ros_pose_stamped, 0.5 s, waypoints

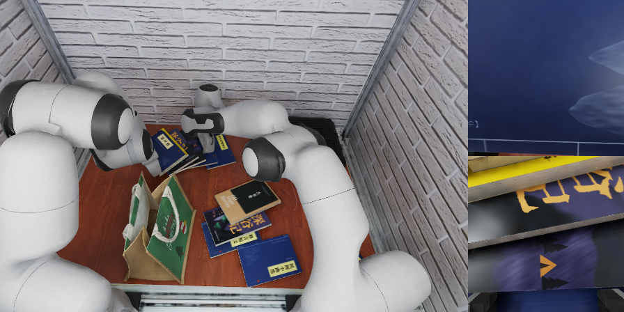R 654 88 29, -8 16 -98, 92 40 -2, 78. L 536 298 17, 3 -2 -100, -77 -64 -1, 78. Camera -115 -40 891, 63 -1 -78, 1 -100 3
right_pose: {position: {x: 0.6538, y: 0.0882, z: 0.0292}, orientation: {x: -0.548, y: -0.832, z: -0.042, w: 0.079}}
right_gripper: {position: 0.0780}
left_pose: {position: {x: 0.5355, y: 0.2980, z: 0.0175}, orientation: {x: 0.905, y: -0.425, z: 0.016, w: 0.004}}
left_gripper: {position: 0.0780}

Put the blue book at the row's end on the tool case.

right_pose: {position: {x: 0.6539, y: 0.0879, z: 0.0292}, orientation: {x: -0.546, y: -0.833, z: -0.042, w: 0.079}}
left_pose: {position: {x: 0.5644, y: 0.2629, z: 0.0175}, orientation: {x: 0.877, y: -0.479, z: 0.019, w: 0.008}}
